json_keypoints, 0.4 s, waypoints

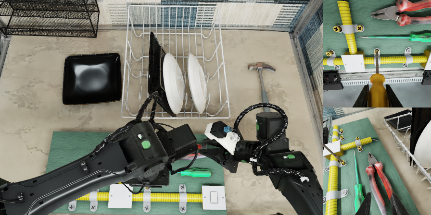R 229 -152 144, 28 80 -54, 92 -38 -9, 30. L 141 11 194, -2 1 -100, -6 -100 -1, 24. Camera 14 -6 881, 42 -3 -91, -3 -100 2
{"right": {"points": [195.7, -247.0, 208.8, 206.1, -142.0, 146.5, 252.0, -161.0, 142.2]}, "left": {"points": [143.1, 9.2, 313.7, 139.4, -11.1, 193.4, 141.9, 32.4, 193.9]}}

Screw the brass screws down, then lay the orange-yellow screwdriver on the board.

{"right": {"points": [195.5, -246.8, 209.0, 206.0, -141.9, 146.6, 251.7, -160.7, 142.4]}, "left": {"points": [141.7, 13.5, 309.8, 132.0, 9.5, 189.8, 149.2, 19.7, 189.8]}}
